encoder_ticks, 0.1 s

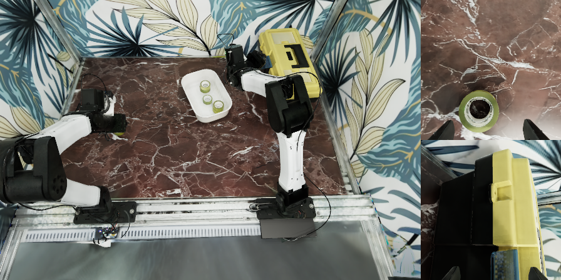R joints 19 123 87 2 56 -42, 553 -258 149, 70 -63 -33, 3 -43 90, 59. L joints 1 80 40 -20 2 1, 324 304 63, 50 -3 -87, -1 -100 2, 63. Camera -174 -34 842, 47 -2 -88, -3 -100 1
2265,3446,3037,2071,2687,1566,59,2062,2953,2507,1820,2071,2056,63

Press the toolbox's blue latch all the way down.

2269,3473,3044,2074,2709,1574,60,2066,2936,2491,1842,2047,2048,64
